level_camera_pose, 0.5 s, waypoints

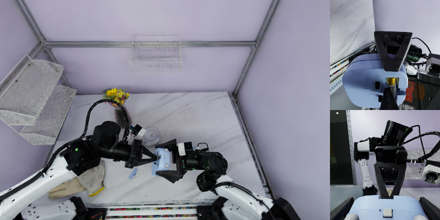R -18 585 251, -97 -25 -5, -5 1 100, 90. L -37 583 254, 92 38 -3, 38 -92 -1, 0. Camera 889, 0 78 63, 100 -1 0
R496646313403475495495501600090 L491646313592538497538408499000

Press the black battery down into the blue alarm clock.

R496646313404474495495501600049 L490644313593537497537407499000
